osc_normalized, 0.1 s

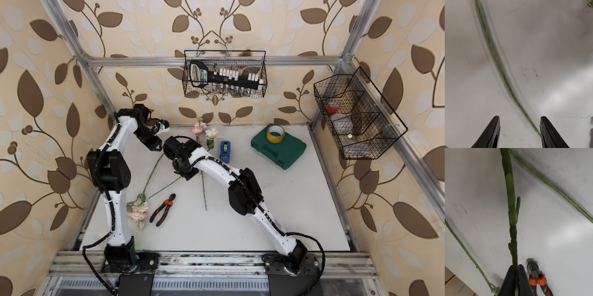R 348 127 102, 22 22 -95, -67 -67 -31, 2. L 481 275 128, 17 -17 -97, -68 -73 1, 40. Camera -139 -61 899, 62 2 -78, 1 -100 -2

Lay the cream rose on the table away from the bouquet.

[-0.048, -0.120, -0.008, -0.011, 0.006, 0.058, 1.00, 0.010, -0.127, -0.032, -0.013, -0.019, 0.196, 0.14]
